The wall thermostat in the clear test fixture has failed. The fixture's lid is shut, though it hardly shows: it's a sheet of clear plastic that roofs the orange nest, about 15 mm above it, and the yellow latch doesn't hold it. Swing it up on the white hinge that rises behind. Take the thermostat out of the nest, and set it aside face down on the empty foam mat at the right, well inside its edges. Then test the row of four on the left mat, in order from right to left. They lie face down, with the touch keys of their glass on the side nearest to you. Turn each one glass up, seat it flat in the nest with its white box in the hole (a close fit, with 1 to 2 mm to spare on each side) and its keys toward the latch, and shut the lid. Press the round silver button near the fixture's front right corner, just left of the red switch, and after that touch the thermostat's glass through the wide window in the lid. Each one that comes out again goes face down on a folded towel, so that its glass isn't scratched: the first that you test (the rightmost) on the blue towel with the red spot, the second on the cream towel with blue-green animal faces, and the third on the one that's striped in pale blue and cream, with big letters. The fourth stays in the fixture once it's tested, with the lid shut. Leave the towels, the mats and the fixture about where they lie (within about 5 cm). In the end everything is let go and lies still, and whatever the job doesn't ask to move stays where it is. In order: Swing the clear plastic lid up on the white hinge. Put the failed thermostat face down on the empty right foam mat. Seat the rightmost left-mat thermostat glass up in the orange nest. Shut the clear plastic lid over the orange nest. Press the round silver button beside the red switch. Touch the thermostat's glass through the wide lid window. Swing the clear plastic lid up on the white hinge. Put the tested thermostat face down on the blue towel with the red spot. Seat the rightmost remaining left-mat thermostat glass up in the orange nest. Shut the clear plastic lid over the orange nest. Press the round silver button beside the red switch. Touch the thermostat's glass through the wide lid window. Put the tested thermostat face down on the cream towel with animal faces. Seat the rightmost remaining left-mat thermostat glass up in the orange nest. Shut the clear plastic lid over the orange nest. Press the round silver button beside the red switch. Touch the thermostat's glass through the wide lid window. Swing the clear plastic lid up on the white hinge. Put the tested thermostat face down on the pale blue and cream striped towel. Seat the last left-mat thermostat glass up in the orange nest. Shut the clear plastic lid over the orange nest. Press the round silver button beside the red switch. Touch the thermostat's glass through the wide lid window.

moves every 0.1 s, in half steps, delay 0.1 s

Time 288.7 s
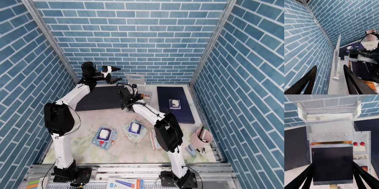C550 R488666377510567574599500486087 L467617392598501519516549414066

hold
hold
hold
hold
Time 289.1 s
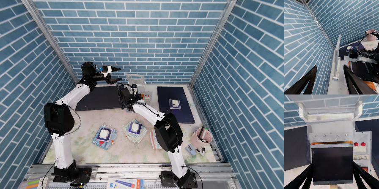C550 R488666377510567574599500487087 L467617392598501519516549414066

hold
R502496501
R502496501
R502496501
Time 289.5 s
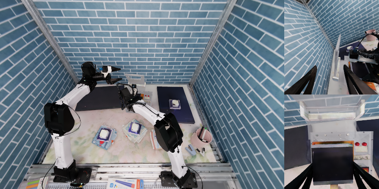C550 R488666377509567574599500488087 L467617392598501519516549414066

R502494501
R500494500
R500494500
R500494500
R502494501
R502494501
R502494501
R500496500
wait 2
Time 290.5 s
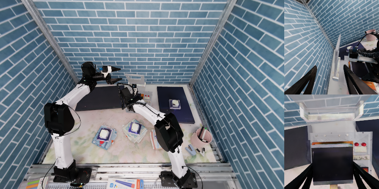C550 R488666377509567574599501488087 L467617392598501519516549414066

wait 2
R500500500
R502502501
R503506503498502499490
R503510503
R503514503
R503520503497500497490
R503524503495500496490
R503530503495502496490
R503536503493502496490
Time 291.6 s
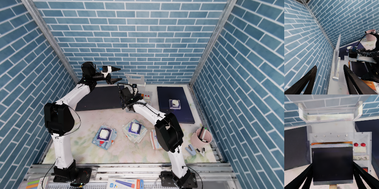C550 R488666378509567574599501487087 L467617392598501519516549414066

R503542503493502496490
R503542503493500496490
R503548505492500493490
R503554505492500493490
R499556504492500493490
R499562504490500492490
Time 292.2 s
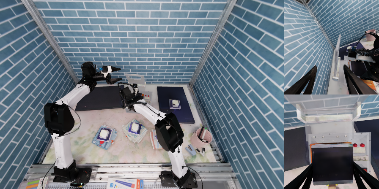C550 R489666378509567574599501487087 L467617392598501519516549414066

R499568504488500492490
R499572504488500492490
R501570504488500492490
R503574505488502492490
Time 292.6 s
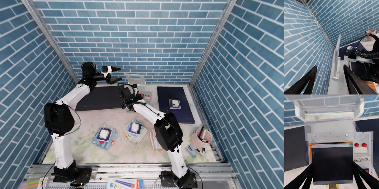C550 R489667378509567573599501487087 L467617392598501519516549414066

R503574503487502489490
R503580503487502489490
R503586503485502489490
R505590504485502489490
R506596502483502486490
R500500500500500500490
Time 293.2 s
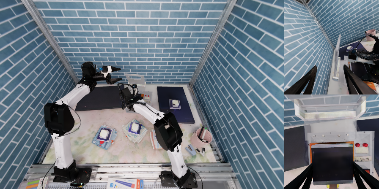C550 R488669379510568573599500487087 L467617392598501519516549414066

R500500500
R501490498
hold
R501506498
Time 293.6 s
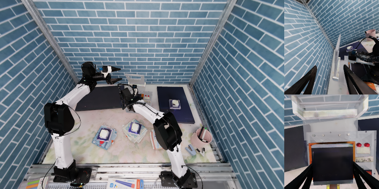C550 R488669379509567573599500487087 L467617392598501519516549414066

R501508498
R498506499
R500506500
R500504500
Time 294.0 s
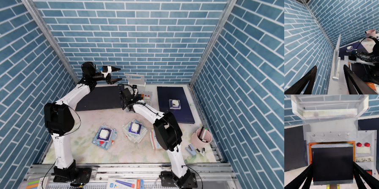C550 R488669379509567573599500487087 L467617392598501519516549414066

hold
R500506500497500497490
R500508500
R502514501
R502520501495500496490
R502520501495500496490
R500526500493500496490
R500532500493500496490
R500534500494500494490
R500540500492500493490
R501546498492500493490
R500548500490500492490
R501554498490500492490
R502560501488500492490
R501556498490500492490
R501556498490500492490
R501558498488500492490
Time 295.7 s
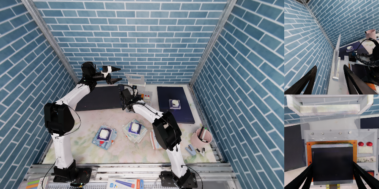C550 R488671379510568573599500487087 L467617392598501519516549414066

R503560499489500490490
R503564497487500489490
R501566496487500489490
R502568494487500489490
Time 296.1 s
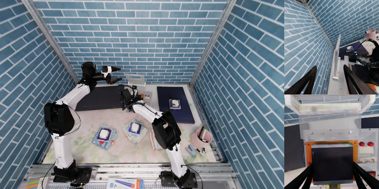C550 R488672379511568573599499486087 L467617392598501519516549414066

R504574495485500489490
R504580495483500488490
R504582495483500488490
R504586495483500488490
R504592495481500487490
R504594495481500487490
R504600495479500487490
R500500500500500500490
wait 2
